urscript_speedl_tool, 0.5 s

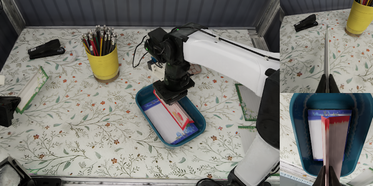R 86 570 370, 0 100 0, 86 0 52, 6. L -392 561 372, 24 50 83, 96 -1 -28, 4. Camera 704, -1 82 58, 100 2 0

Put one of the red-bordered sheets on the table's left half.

speedl(in_tool([0.088, -0.082, -0.007, -0.01, 0.00, -0.51]), a=5) # right
rq_move(255) # right
speedl(in_tool([0.000, 0.000, 0.000, 0.00, 0.00, 0.00]), a=5) # left
rq_move(255) # left
